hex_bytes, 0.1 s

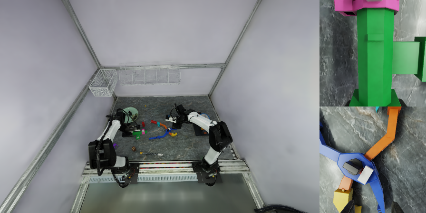R 110 805 414, -43 90 4, 29 9 95, 37. L -247 804 345, 28 96 4, 14 0 -99, 39. Camera 889, -1 78 62, 100 1 0

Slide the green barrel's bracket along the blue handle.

7D681E8128288117609D0800800800800800800FFF
